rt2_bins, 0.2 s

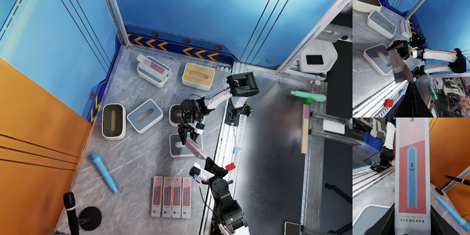R 236 -25 169, -12 99 -8, 86 14 49, 48. L 136 58 313, 35 -82 -46, -40 -58 71, 2. Camera 250 190 1299, 6 -28 -96, -98 -20 0

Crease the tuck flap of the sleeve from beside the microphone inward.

0 129 128 128 128 127 129 155 123 124 131 116 127 116 255
